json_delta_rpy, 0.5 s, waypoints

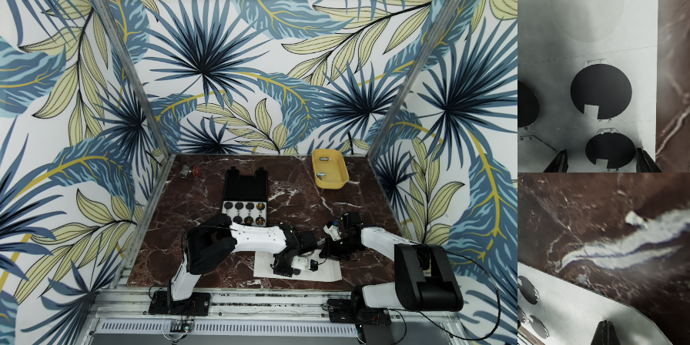R 185 -211 14, 2 50 -86, -2 -86 -50, 0. L 133 -56 18, 1 -5 -100, -99 17 -2, 49. Camera -145 32 870, 66 2 -75, 4 -100 1

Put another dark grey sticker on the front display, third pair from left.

{"right": {"position": {"x": -7.9, "y": -5.3, "z": -8.0}, "rotation": {"roll": -2.1, "pitch": 1.8, "yaw": -0.1}}, "left": {"position": {"x": -5.2, "y": -2.1, "z": -6.5}, "rotation": {"roll": 0.3, "pitch": 1.4, "yaw": -0.5}}}
